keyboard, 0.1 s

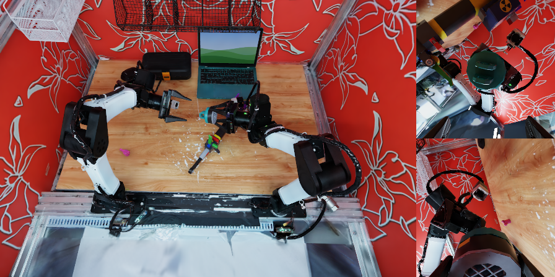R 28 707 463, -92 24 31, 15 95 -29, 63. L -80 682 472, 97 15 -18, 24 -62 74, 76. Camera 869, 1 89 46, 100 -1 0

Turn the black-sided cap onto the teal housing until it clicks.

R> d5 r4 s2 i2 q2 j2 x11 L> d2 r1 s1 i4 l1
